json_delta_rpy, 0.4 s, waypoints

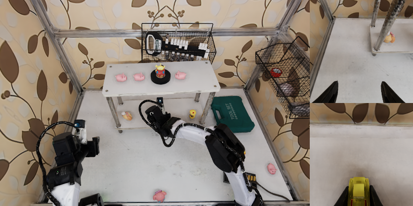R 453 34 100, 81 3 -58, 3 -100 -1, 28. L 246 336 216, 81 0 -59, 0 -100 0, 65. Camera -117 51 882, 64 1 -77, -1 -100 -2

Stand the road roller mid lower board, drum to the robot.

{"right": {"position": {"x": -2.0, "y": -2.0, "z": -20.0}, "rotation": {"roll": -1.3, "pitch": 1.0, "yaw": 0.0}, "grip": 0.27}, "left": {"position": {"x": -0.4, "y": -0.6, "z": -0.4}, "rotation": {"roll": 0.1, "pitch": 0.1, "yaw": -0.1}, "grip": 0.70}}
